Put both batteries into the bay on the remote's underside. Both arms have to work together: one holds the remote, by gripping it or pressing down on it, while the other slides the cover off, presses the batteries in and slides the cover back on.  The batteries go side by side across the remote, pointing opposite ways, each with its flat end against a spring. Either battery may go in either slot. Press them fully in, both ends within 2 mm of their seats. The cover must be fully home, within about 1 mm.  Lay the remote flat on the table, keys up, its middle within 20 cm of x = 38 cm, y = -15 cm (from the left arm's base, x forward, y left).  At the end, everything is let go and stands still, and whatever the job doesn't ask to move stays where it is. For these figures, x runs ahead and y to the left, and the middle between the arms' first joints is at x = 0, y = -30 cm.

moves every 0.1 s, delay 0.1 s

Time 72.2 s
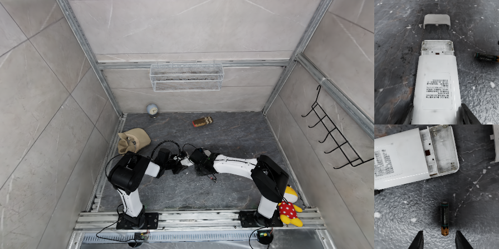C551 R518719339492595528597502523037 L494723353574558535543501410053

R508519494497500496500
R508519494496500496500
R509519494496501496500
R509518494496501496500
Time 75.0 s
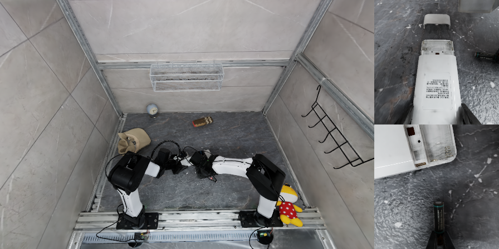C551 R521724338496597525597498523009 L494723353574558535543501410053

R496462521492493497492
R496472529489490496492
R502491524486489494492
R506507511483488492492
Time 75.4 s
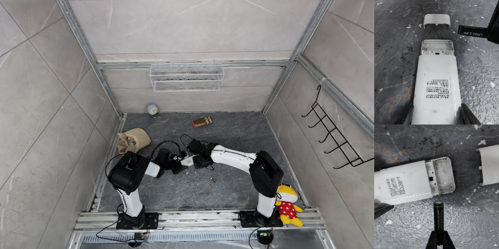C551 R516712348494597523597500526009 L494723353574558535543501410053

R507509503484488492492
R504503499488490495492
R502500500491492498492
R502502500492494499492
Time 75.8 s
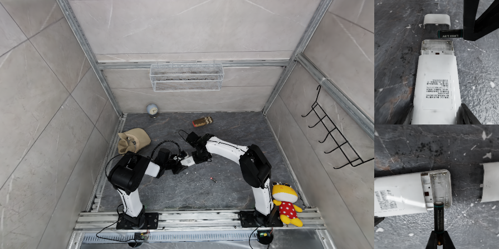C551 R517714352499599511594498534009 L494723353574558535543501410053

R501504503493495499492
R502505504493495499492
R501504504493495499492
R501503504493495499492
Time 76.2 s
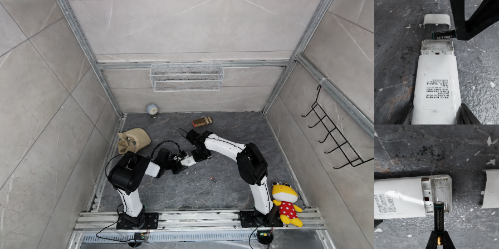C551 R516715355499600506593499537009 L494723353574558535543501410053

R501503503494496499492
R502503499495497499492
R502502496496497499492
R502501496496498500492
